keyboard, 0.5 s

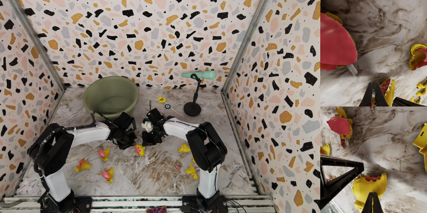R -59 826 436, -54 84 -4, 79 52 32, 1. L -116 844 451, 38 91 17, 80 -42 44, 4. Camera 876, 2 76 65, 100 -3 0

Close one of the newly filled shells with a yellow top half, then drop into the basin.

R> a1 f12 s2 l1 L> f1 w1 x4
